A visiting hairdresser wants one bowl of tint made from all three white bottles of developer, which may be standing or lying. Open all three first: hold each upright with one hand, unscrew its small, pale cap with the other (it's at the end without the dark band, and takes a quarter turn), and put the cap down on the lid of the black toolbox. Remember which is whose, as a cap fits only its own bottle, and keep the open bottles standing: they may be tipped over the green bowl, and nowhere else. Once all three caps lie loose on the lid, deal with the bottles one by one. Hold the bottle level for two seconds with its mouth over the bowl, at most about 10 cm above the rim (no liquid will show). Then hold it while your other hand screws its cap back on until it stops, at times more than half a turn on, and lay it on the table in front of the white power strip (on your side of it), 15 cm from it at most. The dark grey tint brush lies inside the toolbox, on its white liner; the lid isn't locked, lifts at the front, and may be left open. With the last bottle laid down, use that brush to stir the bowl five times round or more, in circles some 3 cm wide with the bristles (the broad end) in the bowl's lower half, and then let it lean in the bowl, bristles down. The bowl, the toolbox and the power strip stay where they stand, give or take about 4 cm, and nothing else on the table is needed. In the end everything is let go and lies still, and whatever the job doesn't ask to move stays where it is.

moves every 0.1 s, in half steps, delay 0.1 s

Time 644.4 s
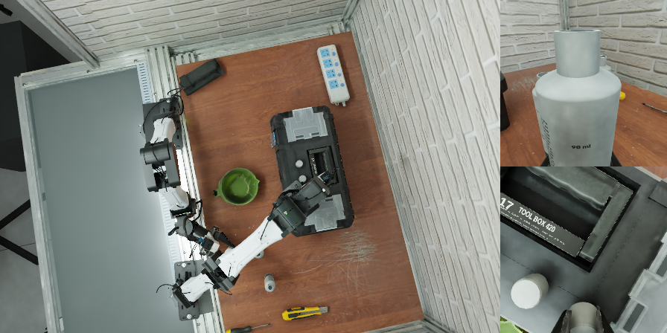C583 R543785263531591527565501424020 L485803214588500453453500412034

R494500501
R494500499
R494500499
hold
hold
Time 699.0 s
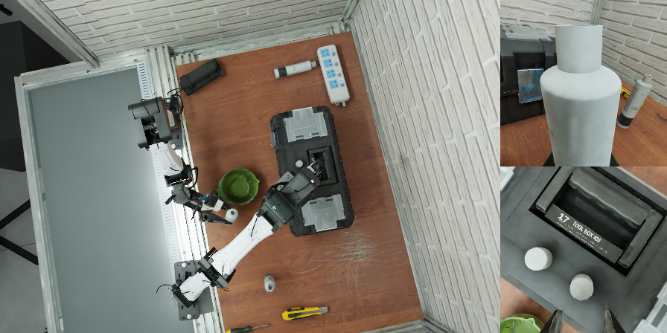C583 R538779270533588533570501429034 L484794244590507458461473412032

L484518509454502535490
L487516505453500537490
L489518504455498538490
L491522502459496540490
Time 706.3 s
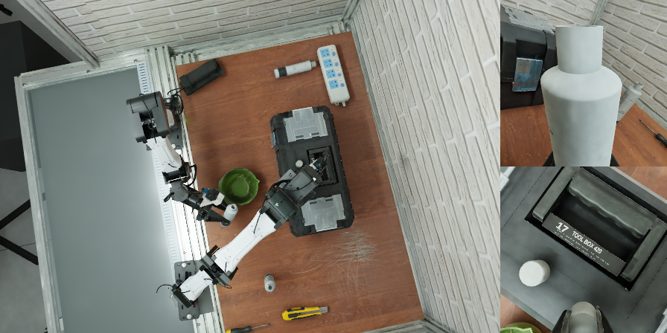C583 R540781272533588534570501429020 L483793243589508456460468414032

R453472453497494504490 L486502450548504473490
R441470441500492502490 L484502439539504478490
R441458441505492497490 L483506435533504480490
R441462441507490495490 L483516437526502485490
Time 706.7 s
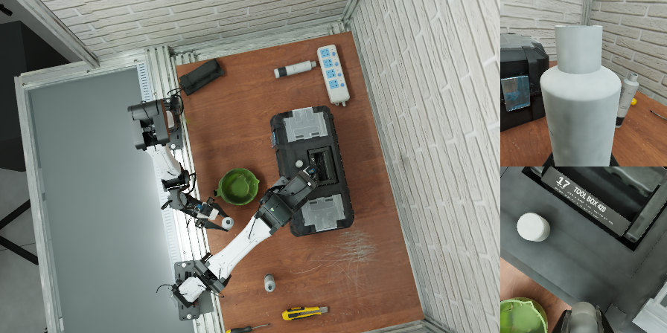C583 R531781264527592529572501430020 L482791234589505455456489411032

R443472441507490495490 L482522439519502488490
R460482457505492495490 L485522456514502491490
R462486455505494495490 L488528459509502494490
R457488452507492495490 L491532455505502495490
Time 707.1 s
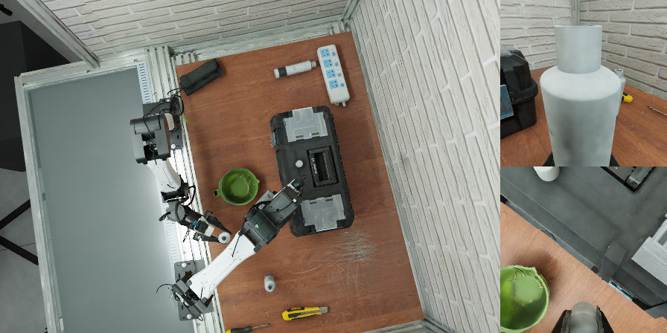C583 R522779255527591531574501433020 L481792226589503455455499411032

R455492450505494497490 L491534455
R450486447507494495490 L497542456501504496490
R450486447508492493490 L504544462
R441496439507492497490 L513546460498504498490
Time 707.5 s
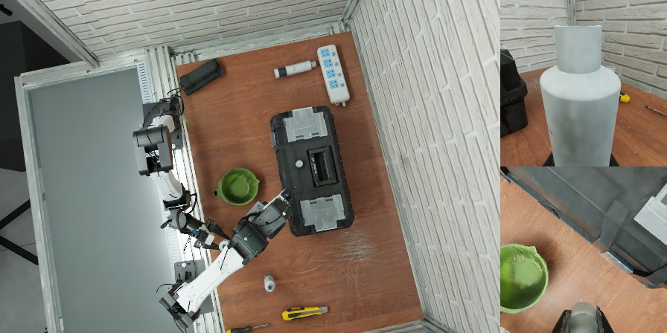C583 R514780247526591531576501435020 L482797219589501455455500411032

R440496436507492497490 L515552468
R439496438507492495490 L516556475
R437500438507490495490 L520562484
R456500458505492497490 L513550488500504498490
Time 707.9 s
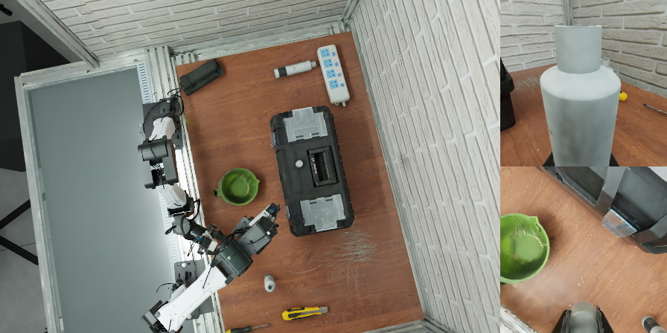C583 R504780236526591533577501437020 L485803215589501455455500411032

R456502456505492497490 L504548491
R451508453504492499490 L500546492500506500490
R435516437504492501490 L500552492500506500490
R449506452504494499490 L499546496
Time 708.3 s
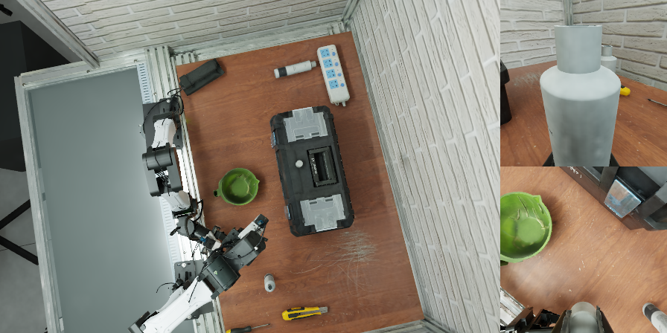C583 R497781228526590535579501438020 L486809214589500454454500411032

R447506452504492499490 L498540498
R446512454502492500490 L496530499
R442520447500492502490 L496524499
R451514461502494502490 L496526497
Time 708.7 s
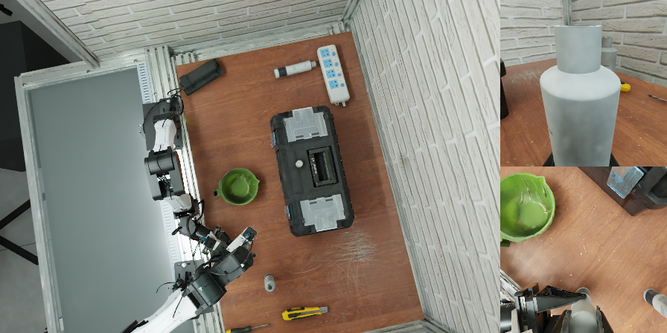C583 R490781221528589537580500440020 L486811214589499454454499411032

R458512467502494502490 L496526497
R463516472501494504490 L496528497504504503490
R465518472499494504490 L496526499504504503490
R466516477500494502490 L496526499504504503490
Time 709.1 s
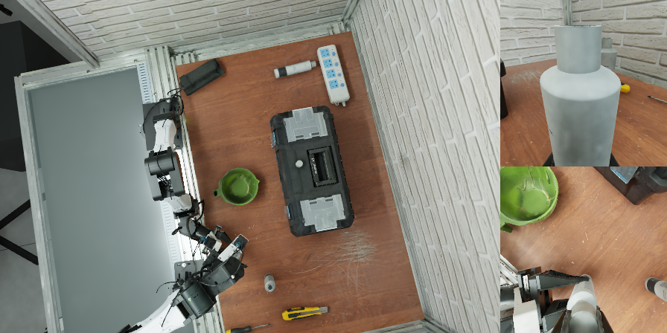C583 R485781216528588538580500441020 L486811214589499454454499411032

R473514482 L496524499
R477518485 L498518502
R480520488 L498508502
R482524490 L500504502
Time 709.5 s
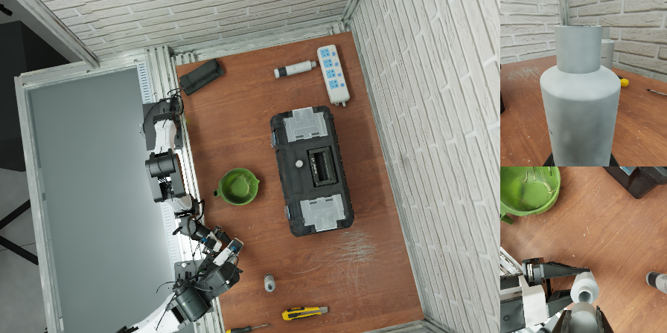C583 R483783214528588538581499442020 L486814213588500452452501412032

R482524490
R486522491 L499502504
R489514494 L499502504
R492510498 L499502504
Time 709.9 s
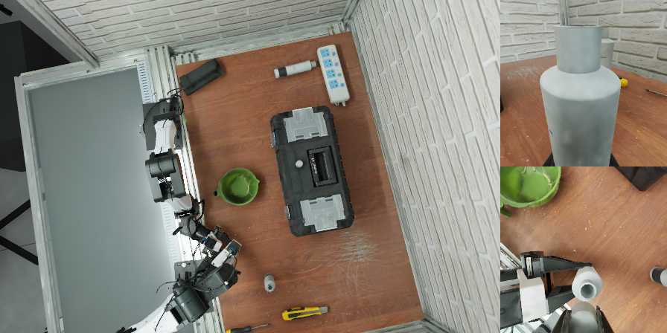C583 R481785212527589537581499442020 L486814214588501452452500412032

R492508500
R492508498
R492508498
R494506499
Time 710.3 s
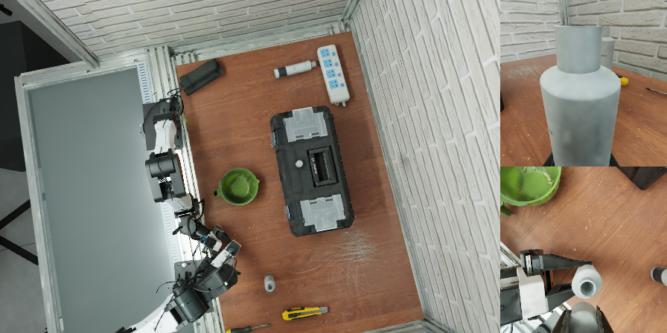C583 R481786212527589537581500442020 L486814214588501452452500412032

hold
hold
hold
hold
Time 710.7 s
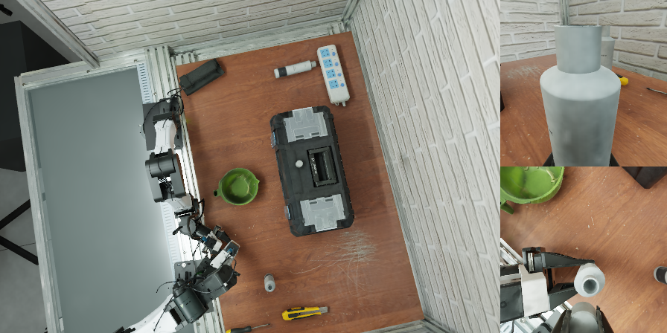C583 R480786212526589538582501443020 L486814214588501452452500412032

hold
R505502503
R511504508
R514506509
R512504509
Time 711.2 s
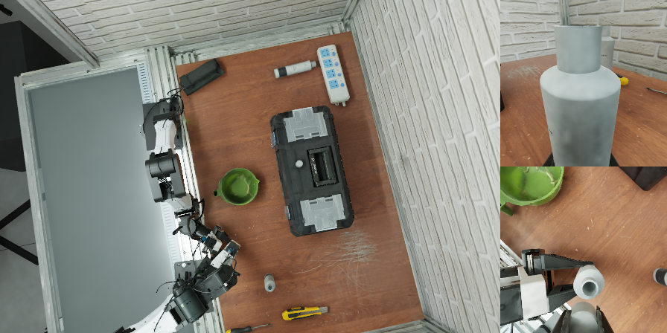C583 R481786213527588539582500443020 L486814214588501452452500412032

R512506509
R514510509
R512508509
R511510508502500500490
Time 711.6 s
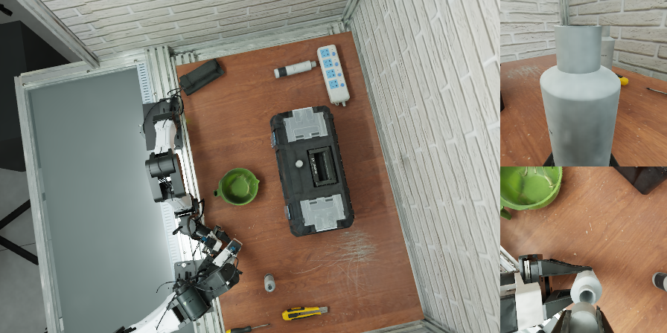C583 R483787214527588539582500443020 L486814214588501452452500412032

R509510506
R505514503
R504516503
R503516505
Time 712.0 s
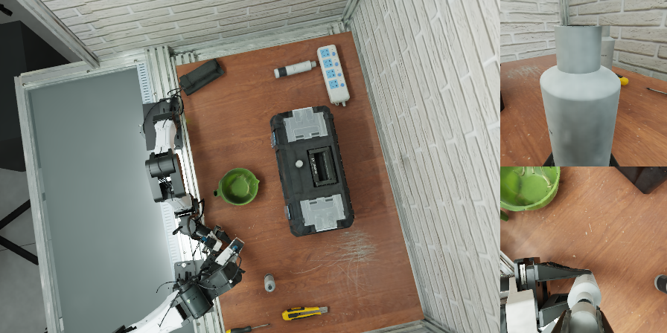C583 R483789214526588539582501443020 L486814214588501452452500412032

R504518503
R504512503
R502512502
R500512502
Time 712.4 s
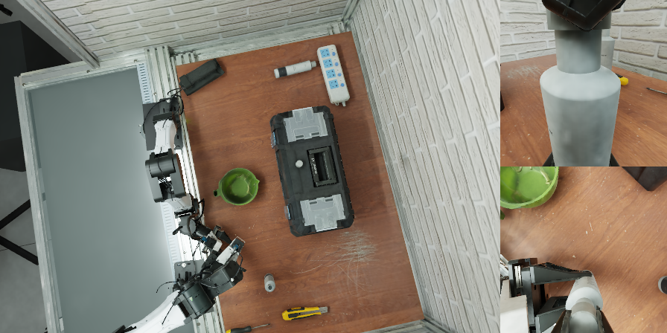C583 R484792215526588539582501443020 L486814214588501452452500412032

R500512500
R500514500
R500514500
R500514500
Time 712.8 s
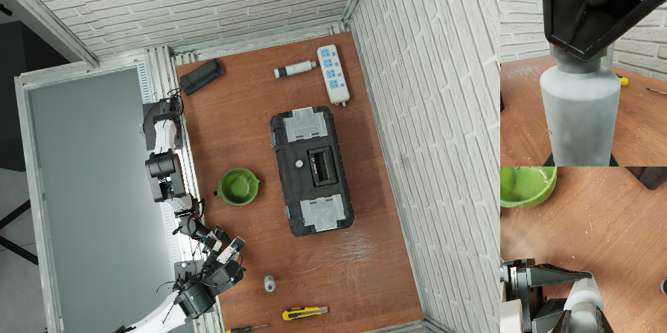C583 R484795215526588539582501443020 L486814214588501452452500412032

R500508500
R498508500
R498506500 L500496498
R498506498 L499496496
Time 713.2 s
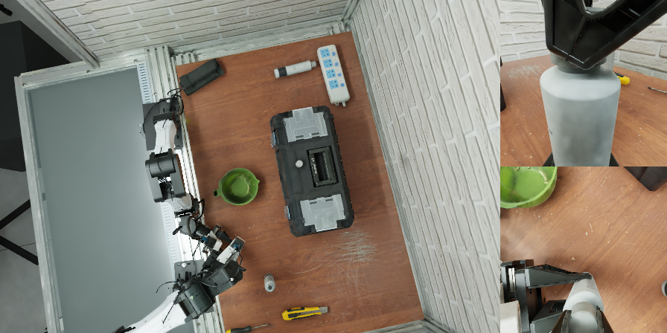C583 R484795215527588540582501443020 L486815214588501453453500412032

R498506498 L501496496
R498506498 L499496496
R498506498 L499496496
R498506498 L499496496
R498504498 L499496496
R498502498 L499496496
R496502497 L499494496
R496502497 L501496496
L500496498
R498502498 L498496498
R498504500 L499496496
R498502500 L500496498
L500496498
L500496498
L500496498
L500496498
L500496498
hold
R498500498500502500514
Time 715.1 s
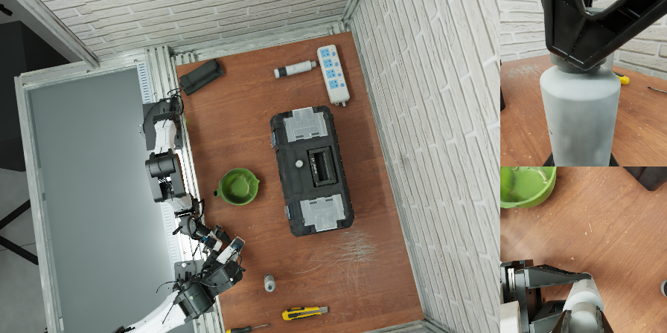C583 R484795215527588540582501443020 L486815214588501453453500412032

R498500498500500500510
R498500500500500500509
R504494503 L501508506
R505494505 L501510506
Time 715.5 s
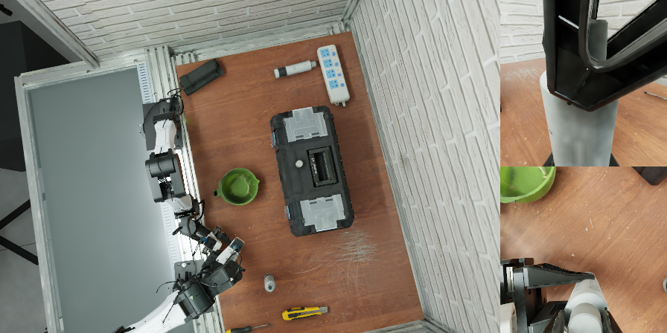C583 R483796214526588539582501443030 L486813213588500452452499412032

R505494503 L500510508
R500496498489496504500 L501510506
R495498493475490511500 L501510506
R496494491463486519500 L501510506
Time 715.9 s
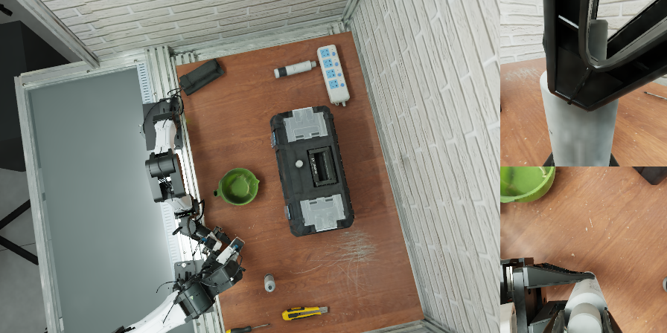C583 R483796214524590536582501443030 L486813213588500452452499412032

R496490491459482522500 L501508506
R494486491457480522500 L501508506
R492486488457478522500 L501506504
R494484491461478518500 L499506504
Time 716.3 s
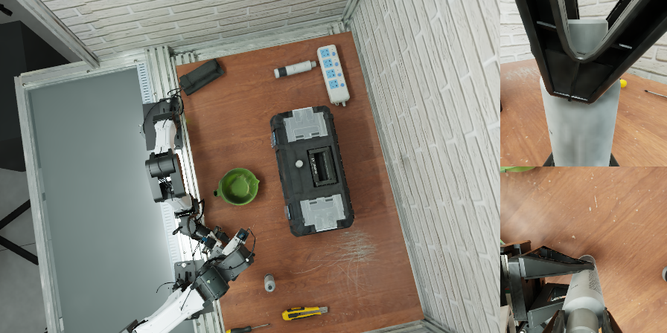C583 R484796214508598516587501450030 L486814213588500452452499412032

R497486493468480516500 L500504502
R497488495470482514500
R495488495480486508500
R495490495487490505500
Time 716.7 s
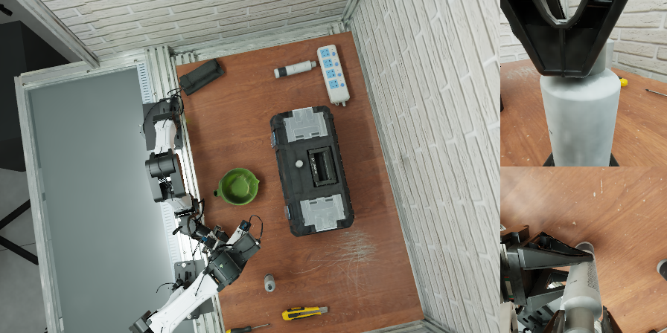C583 R485795215500600503590501457030 L486814214588500452452500412032

R493490492493494503500
R495490495496496501500
R496492497
R498492498
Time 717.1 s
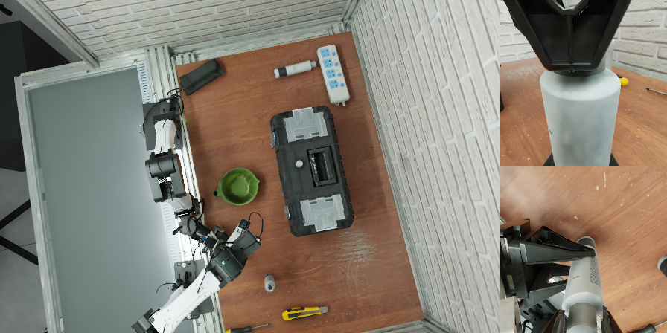C583 R484795215499600501590501457030 L486814214588501452452500412032

R498494500
R498496500
hold
hold
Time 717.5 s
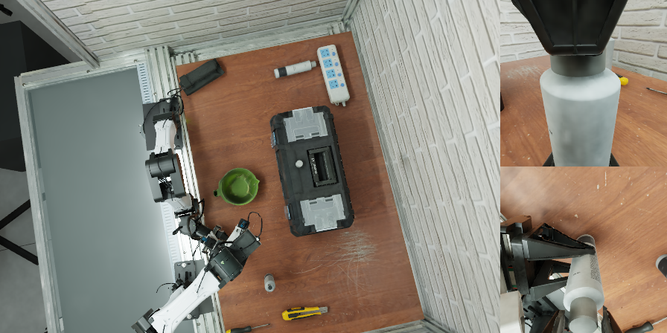C583 R484794214499600500591501459030 L486814214588501452452500412032

hold
hold
R502500500500502500470
R502504500500506500470
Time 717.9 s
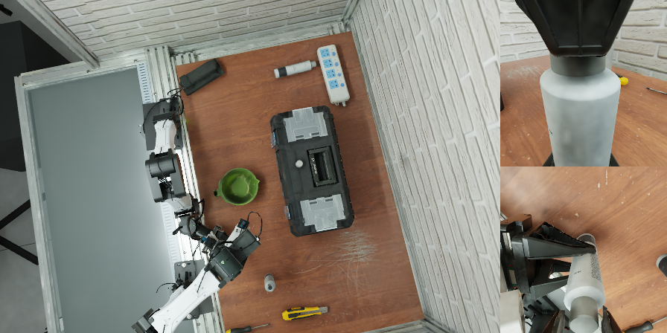C583 R484794214499600500591501459020 L486815214588501452452500412032

R502508500500510500481
R502508500502512500481
R500512500502534500481
R502516500502554500490
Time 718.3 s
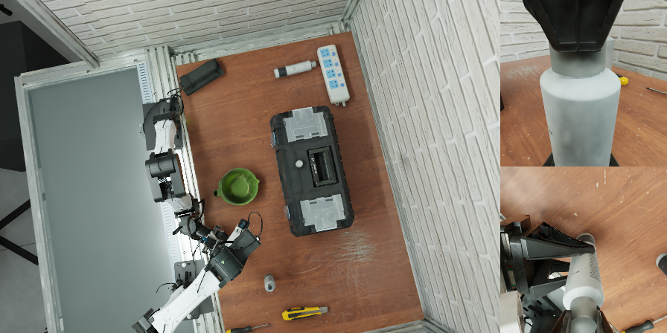C583 R484794214499600500590501456020 L486815214588501452452500412032

R502520500502572500490
R502522500502580500490
R500522500502586500490 L500494500
R500522500502588500490 L500492498
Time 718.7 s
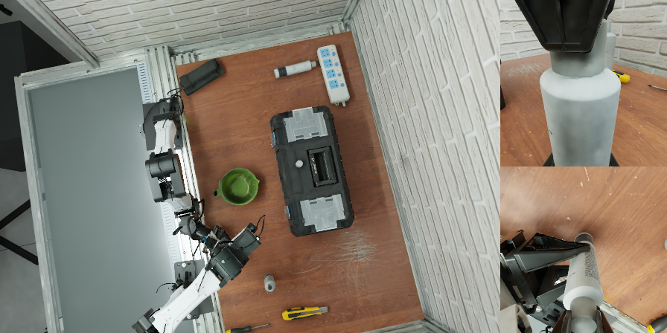C583 R484795215499600500572500430020 L486815214588502453453501412032

R500524500500590500490 L500492498
R500526498500592502490 L500492498
R498528498500594502490 L500492498
R496530497499596504490 L500492498
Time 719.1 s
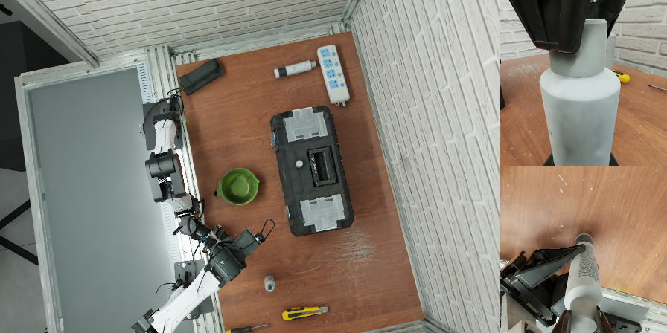C583 R484795215500600501543501410020 L486815214588502453452501412032

R500500500500500500490 L500492498
R500500500500500500490 L500492500
L502492500
L500494498
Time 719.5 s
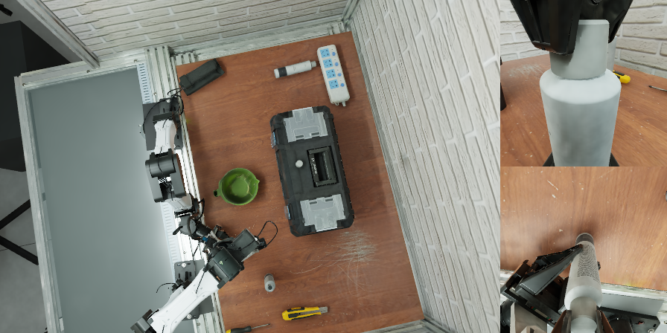C583 R484795215501600501535501406020 L486815214588502453453501412031

R500504500500510500490 L500494498
R500504500500520500490 L498494498
R500504500500528500490 L498494498
R500504500502536500490 L500494498
R500500500500500500490 L502496500
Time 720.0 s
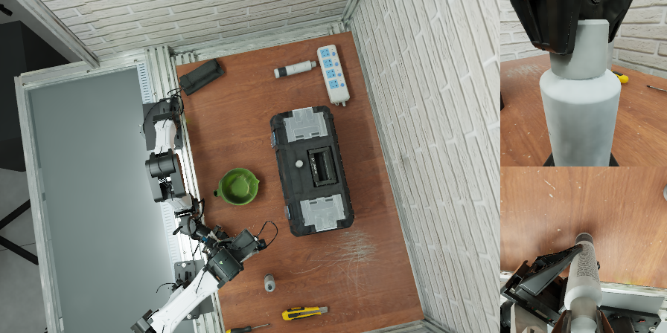C583 R484795214501600500532500405020 L485815213587502451451501413031

R500500500500500500490 L502496502
L502496502
hold
hold
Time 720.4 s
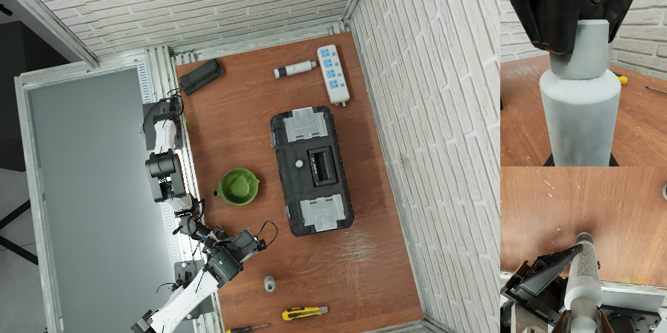C583 R484794215501600500532500405020 L485815214588501452452501412031

hold
R500502500500502500514
R500502500500502500514
R500502500500502500513
L500512500506502501490
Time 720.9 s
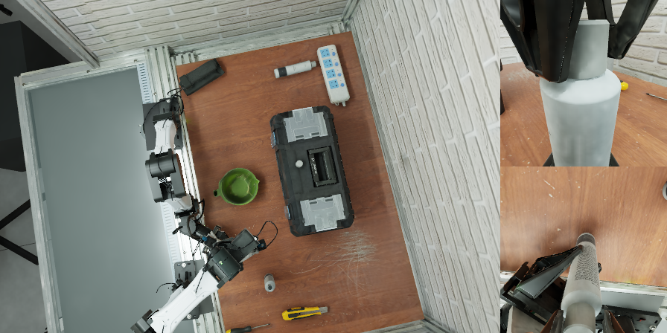C583 R484794215501600500532500405033 L486812214588497453453496412031

L498522502512502502490
L496524499512504502490
R498496498 L496524499512504502490
R497488495500500502500 L498522502512504502490
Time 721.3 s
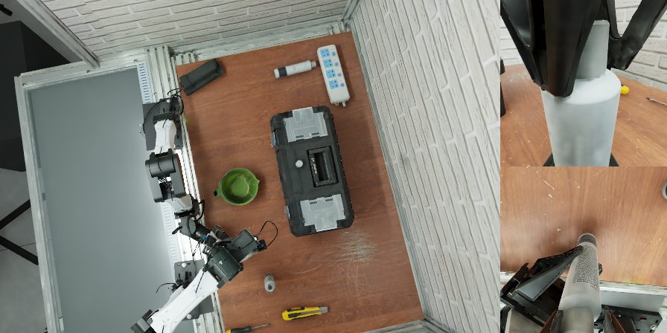C583 R484794215501600500531500405033 L486812214589498454454497411031

R496478497 L496518501510502502490
R496466497 L496512499506502501490
R500452500503500496500 L498504498
R500444500505500495500
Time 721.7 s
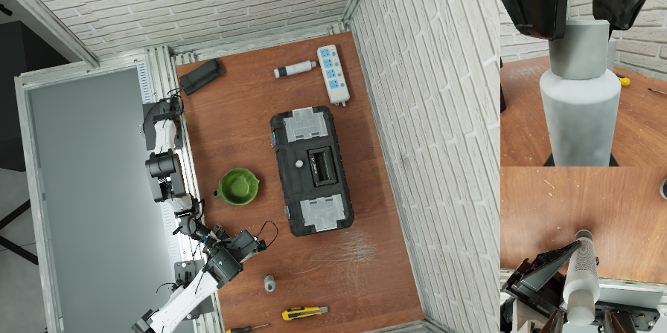C583 R484791215501600501531500405033 L486814214588501453453500412031

R500442500508500491500 L500502500502500500490
R500442500511500488500 L500504500
R500446500513500486500 L497480505
R502446502516498483500 L492456509500496500490
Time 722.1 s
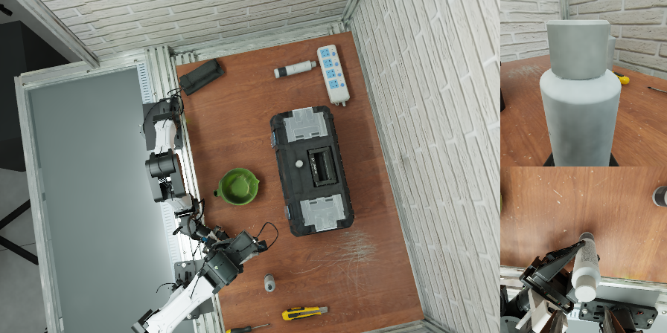C583 R485784215505600505531503405033 L486815214588502453453502412031

R505448507516496483500 L471438521
R510454512514496482500 L455426529496494501490
R508466510511496488500 L458450524496494501490
R511474515508494489500 L454466533499494504490
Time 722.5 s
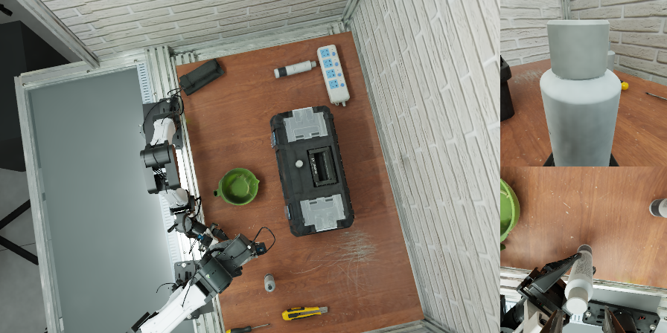C583 R486778217512599510532506405033 L480805217588501452452501412031

R515476517509494488500 L455480548503494507490
R516476520509494488500 L458486553507494508490
R521478527509492488500 L471478559504492511490
R528480532509490488500 L486478567503492515490
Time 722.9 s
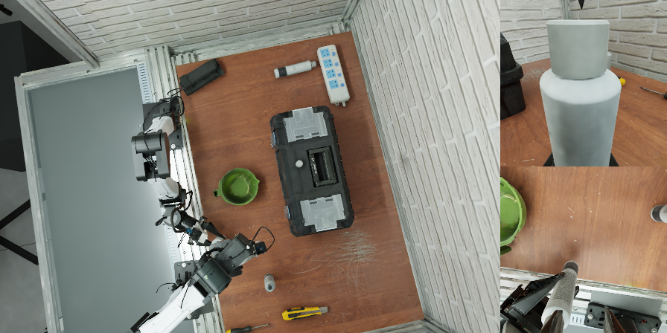C583 R486777218514598513533508406033 L474802223588505452452503412031

R531484535507488487500 L509488584507488518490
R533486538507488487500 L524492589508486520490
R526486530506490489500 L525502567507486518490
R528484532507490487500 L535510569508486518490
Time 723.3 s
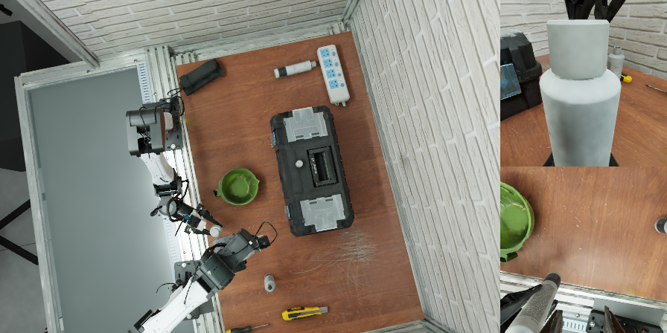C583 R490777222515598514536508407033 L475796235589513455455500411031

R529484535507490487500 L538514571510486520490
R526484530504490489500 L530516561508488518490
R530486533504490489500 L531508566508488520490
R532486533505488487500 L528510569508490520490
